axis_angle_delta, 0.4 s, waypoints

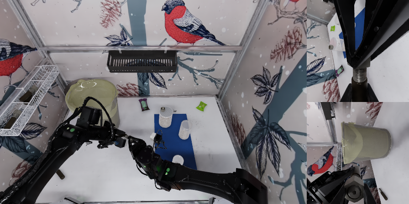R 256 66 257, 80 57 -20, -15 -14 -98, 26. L 287 113 250, 33 -65 -69, -72 30 -62, 21. Camera -83 -33 894, 67 0 -75, 0 -100 0

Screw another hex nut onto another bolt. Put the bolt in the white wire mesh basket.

right position: -0.2 0.3 0.1; rotation: 0.57 -0.37 0.73 0.9; gripper: 4.2
left position: 0.1 0.1 -0.1; rotation: 0.23 0.19 0.95 0.9; gripper: 0.0
